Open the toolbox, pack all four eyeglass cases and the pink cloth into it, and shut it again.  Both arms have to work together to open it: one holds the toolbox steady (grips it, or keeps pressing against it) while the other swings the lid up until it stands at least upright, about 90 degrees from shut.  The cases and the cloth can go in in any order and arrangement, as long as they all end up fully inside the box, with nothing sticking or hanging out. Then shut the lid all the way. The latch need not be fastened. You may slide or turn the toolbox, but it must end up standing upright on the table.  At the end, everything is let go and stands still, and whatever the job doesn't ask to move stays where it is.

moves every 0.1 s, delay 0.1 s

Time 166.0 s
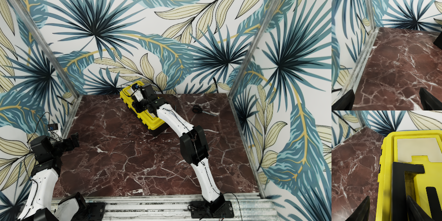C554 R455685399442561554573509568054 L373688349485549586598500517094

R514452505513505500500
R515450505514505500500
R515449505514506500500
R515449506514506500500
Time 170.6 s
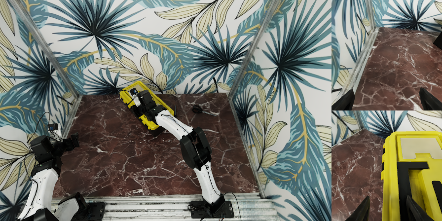C554 R453687395444555562575502566054 L373688349485549586598500517094

R497503502503501501500
R498505500
R498505499
R499505499
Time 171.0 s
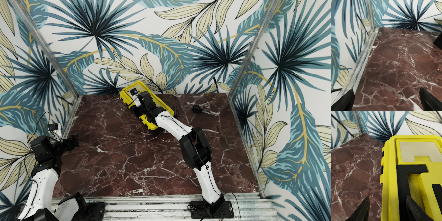C554 R453687396443552564575501566054 L373688349485549586598500517094

R499505498
R499505498
R499500498500500500500
R499495497501500500500
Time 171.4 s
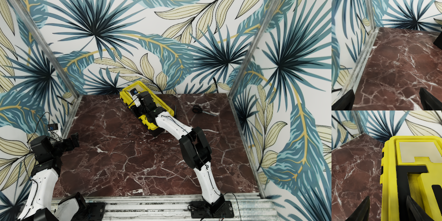C554 R453687397443552564575501566054 L373688349485549586598500517094

R500485496502500501500
R501475495504500502500
R502463494506500504500
R504451492507500505500
R504439491509500506500
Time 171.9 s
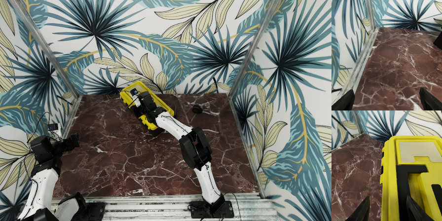C554 R453686396443552564575501566054 L373688349485549586598500517094

R505430491511500508500
R504441492509500507500
R502455494507500505500
R500469495505500503500
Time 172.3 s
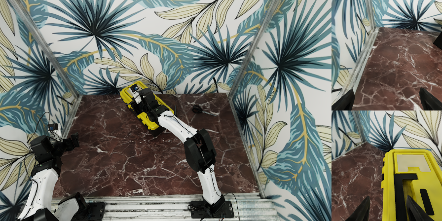C554 R454675395441545567575501566054 L373688349485549586598500517094

R500475496504500503500
R500476496504500503500
R500475497504500503500
R500476497504500503500
R501478497504500502500
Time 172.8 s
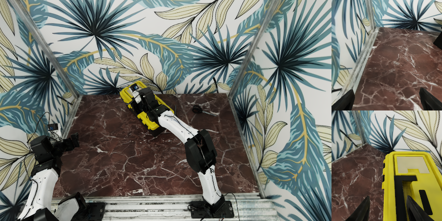C554 R454673394441544567575501566054 L373688349485549586598500517094

R501484499503501502500
R500491501
R499499502
R499501502
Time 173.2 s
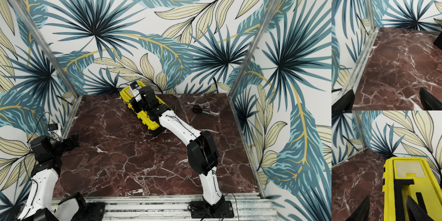C554 R455669394440542569575500566054 L373688349485549586598500517094

R499501502
R499501501
R499501501
R499501501
R499501501
R499501501
R499503501
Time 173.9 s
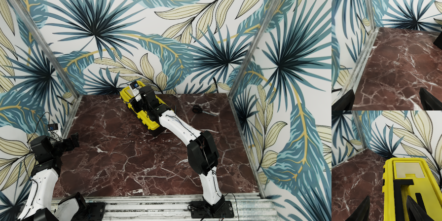C554 R455668394440541569576500565054 L373688349485549586598500517094

R499503501
R499503501
R499504500
R499504500
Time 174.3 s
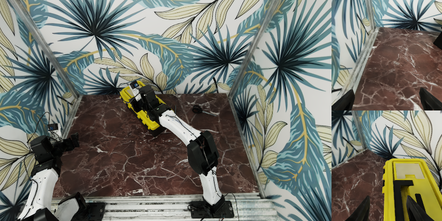C554 R454667394440541569576500565054 L373688349485549586598500517094

R500505500
R500505500
R500505501
R500505501
R500505501
R500504500
R500503500
R501502500
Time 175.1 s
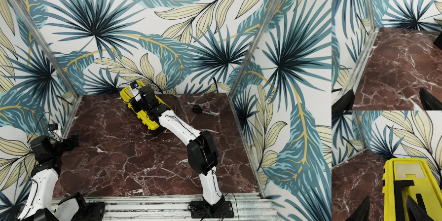C554 R454668394440541569576500565054 L373688349485549586598500517094

hold
hold
hold
hold
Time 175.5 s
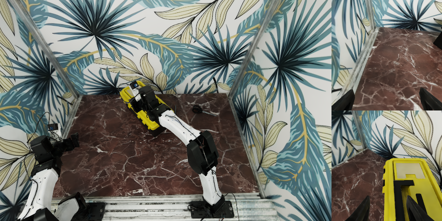C554 R454668394440541569576500565054 L373688349485549586598500517094

hold
